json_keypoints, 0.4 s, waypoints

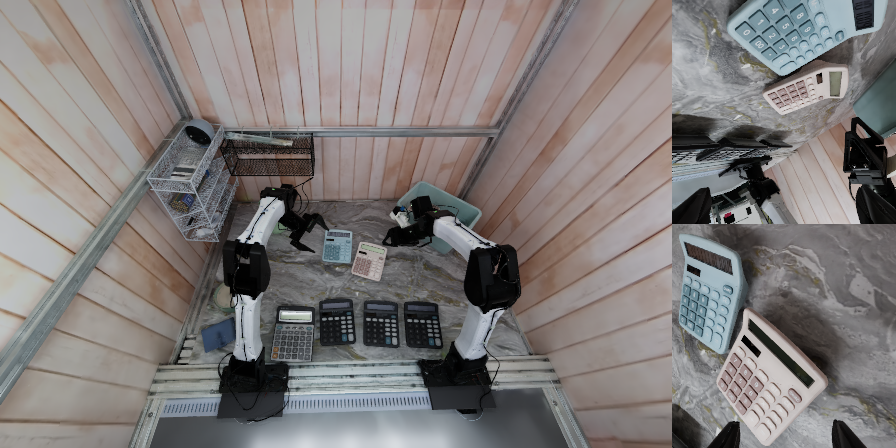R 421 -160 113, 24 51 -82, 29 -85 -44, 53. L 401 112 170, -11 -68 -73, 73 -55 40, 86. Camera -120 66 893, 63 -2 -78, -3 -100 0
{"right": {"points": [391.8, -221.7, 211.7, 410.2, -129.3, 129.0, 431.5, -190.7, 96.9]}, "left": {"points": [413.6, 192.9, 257.0, 439.7, 82.6, 191.0, 361.7, 140.8, 148.3]}}

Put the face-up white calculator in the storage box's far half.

{"right": {"points": [395.1, -223.9, 210.5, 417.8, -131.0, 129.5, 437.6, -193.2, 96.6]}, "left": {"points": [414.1, 192.7, 257.1, 439.6, 82.1, 191.0, 361.9, 141.5, 148.0]}}
